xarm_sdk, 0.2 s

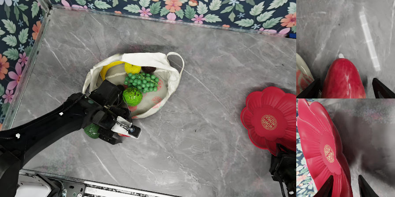R 248 -435 40, 69 -6 -72, -73 -6 -69, 44. L 240 110 25, -14 -45 -88, -97 26 2, 83. Camera 166 1 732, 28 6 -96, 16 -99 -1
right.set_servo_cartesian([248.2, -435.0, 39.6, -136.5, -4.9, -90.1])
right.set_gripper_position(401)
left.set_servo_cartesian([240.1, 109.5, 25.5, 178.7, -28.0, -104.4])
left.set_gripper_position(752)

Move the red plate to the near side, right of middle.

right.set_servo_cartesian([247.4, -439.0, 39.3, -137.0, -5.6, -90.7])
right.set_gripper_position(0)
left.set_servo_cartesian([244.8, 107.5, 25.2, 179.7, -27.9, -104.1])
left.set_gripper_position(743)
